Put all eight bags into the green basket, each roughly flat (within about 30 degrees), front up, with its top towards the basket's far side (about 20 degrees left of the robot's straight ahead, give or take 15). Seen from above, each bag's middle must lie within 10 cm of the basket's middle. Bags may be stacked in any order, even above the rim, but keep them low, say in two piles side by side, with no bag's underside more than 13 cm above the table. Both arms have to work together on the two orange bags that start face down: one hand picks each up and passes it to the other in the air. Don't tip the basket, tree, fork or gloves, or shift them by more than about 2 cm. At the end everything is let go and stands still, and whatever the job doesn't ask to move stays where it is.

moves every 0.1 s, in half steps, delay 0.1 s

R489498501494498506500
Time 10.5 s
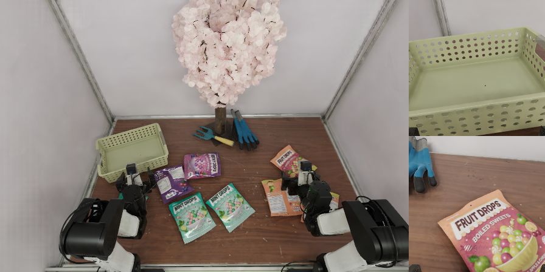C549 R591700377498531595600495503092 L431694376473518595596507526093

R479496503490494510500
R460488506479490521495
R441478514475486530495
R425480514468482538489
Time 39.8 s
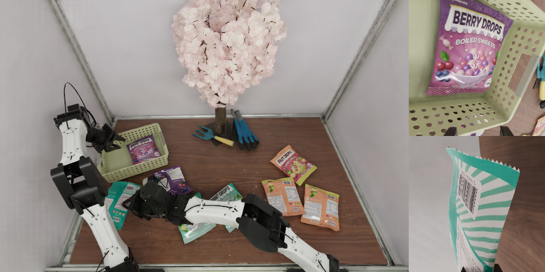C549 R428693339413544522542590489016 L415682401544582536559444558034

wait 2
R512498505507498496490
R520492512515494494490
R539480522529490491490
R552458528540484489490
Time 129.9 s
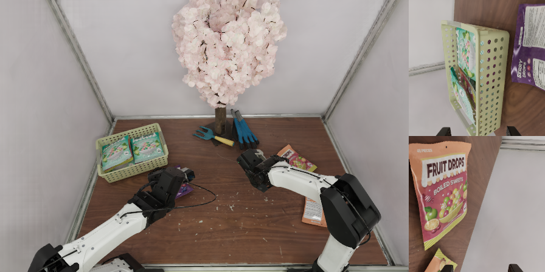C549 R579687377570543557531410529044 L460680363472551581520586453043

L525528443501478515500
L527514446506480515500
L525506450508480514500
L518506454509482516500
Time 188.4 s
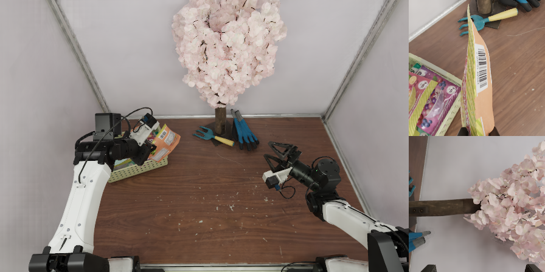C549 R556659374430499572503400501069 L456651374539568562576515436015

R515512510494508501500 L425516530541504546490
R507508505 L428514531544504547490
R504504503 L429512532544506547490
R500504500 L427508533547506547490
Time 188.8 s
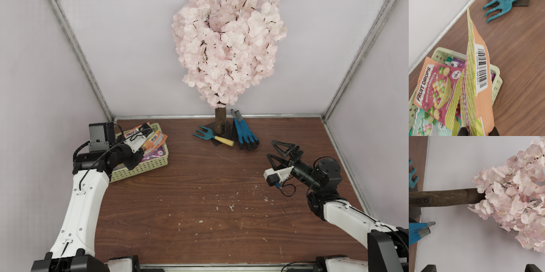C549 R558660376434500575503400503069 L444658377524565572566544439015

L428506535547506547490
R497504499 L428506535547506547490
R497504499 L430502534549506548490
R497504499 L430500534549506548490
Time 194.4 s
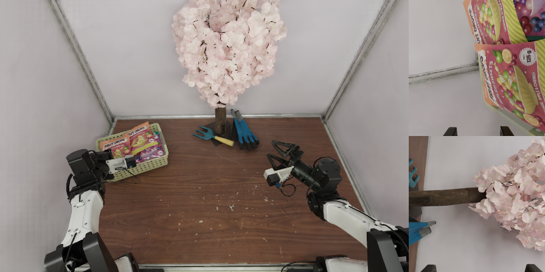C549 R558660376434501575503400504069 L413668379495545589505590456037

L542482406476504493529
L536504428476504493522
L523524458476504493512
L513530474478504494500
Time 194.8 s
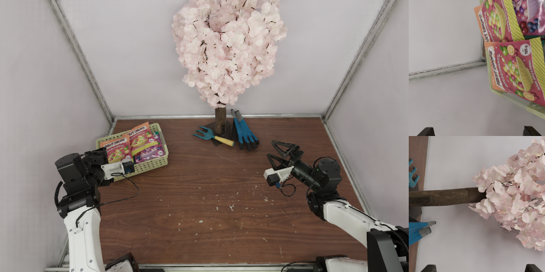C549 R558660376434501575503400504069 L417659368495546589505589454069

L509522484484504495500
L507514487487504498500
L506510490490504499500
L505508493490504499500
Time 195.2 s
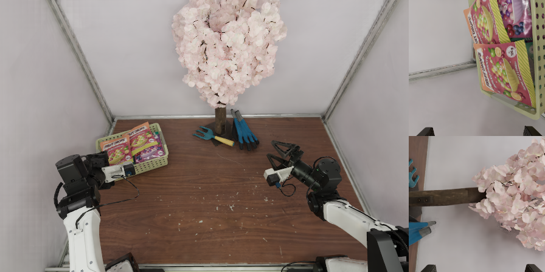C549 R558660376434501575503400504069 L418661366496550587506587450070

L505508493492502498500
L503510494495502498500
L503510496
L501506497
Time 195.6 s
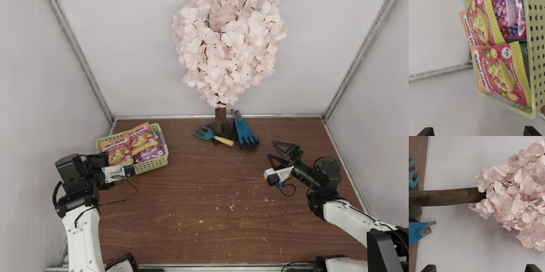C549 R558660376434501575503400504069 L418661365498553585506585448070

hold
hold
hold
hold
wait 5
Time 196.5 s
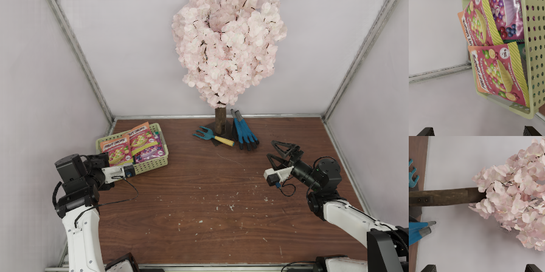C549 R558660376434501575503400504069 L418662365498553585506585447070

hold
hold
hold
hold
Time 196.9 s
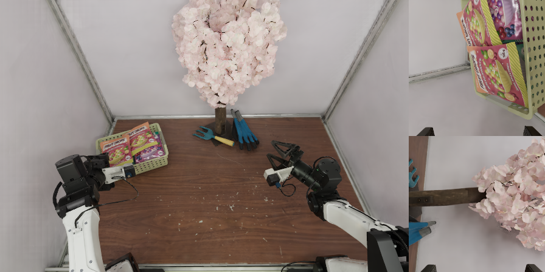C549 R558660376434501575503400504069 L418662365498553585506585447070

done
